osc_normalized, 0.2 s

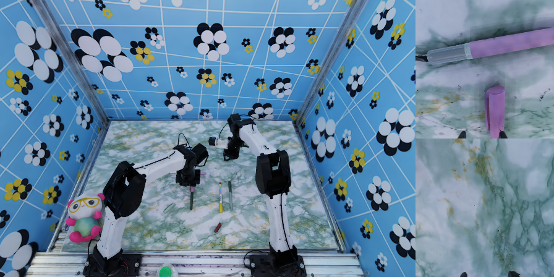R 452 -138 63, 3 27 -96, 98 -22 -2, 31. L 312 38 37, 0 0 -100, -5 -100 0, 28. Camera -100 -45 895, 62 0 -78, 1 -100 0

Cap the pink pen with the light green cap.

[-0.135, 0.312, 0.000, 0.013, -0.005, 0.173, 0.34, -0.231, 0.210, 0.057, -0.012, -0.029, -0.349, 0.40]
